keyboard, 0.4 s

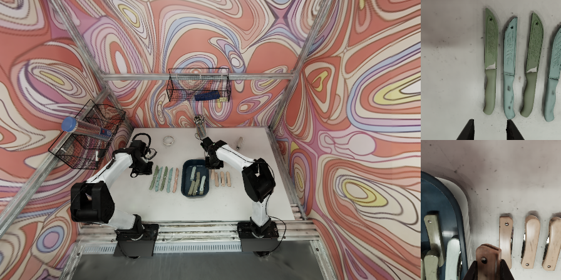R 11 797 440, -6 99 14, 100 6 3, 20. L -370 788 403, 0 99 13, 100 -1 1, 28. Camera 896, -1 77 64, 100 1 0

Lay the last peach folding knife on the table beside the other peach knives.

R> d54 f21 s3 e1 l1 x20 L> x1
